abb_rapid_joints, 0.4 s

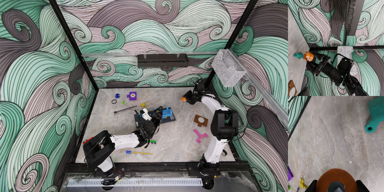R joints -2 112 88 -33 -15 48, 494 -275 129, 54 25 -81, -54 -64 -55, 49. L joints -59 91 42 52 -30 -88, 304 -36 249, 88 -47 3, -3 1 100, 60. Camera -114 61 905, 64 1 -77, -1 -100 -2
T_ROB_R: MoveAbsJ [-1.5,111.5,87.6,-33.2,-15.1,48.0], vmax, fine, tool0;
T_ROB_R: g_MoveTo 48.8;
T_ROB_L: MoveAbsJ [-58.6,91.2,41.9,51.6,-30.4,-87.8], vmax, fine, tool0;
T_ROB_L: g_MoveTo 60.5;

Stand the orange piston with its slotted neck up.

T_ROB_R: MoveAbsJ [2.9,108.3,94.6,-45.2,-25.7,59.6], vmax, fine, tool0;
T_ROB_R: g_MoveTo 42.7;
T_ROB_L: MoveAbsJ [-58.5,91.3,42.9,53.4,-30.4,-87.8], vmax, fine, tool0;
T_ROB_L: g_MoveTo 59.7;
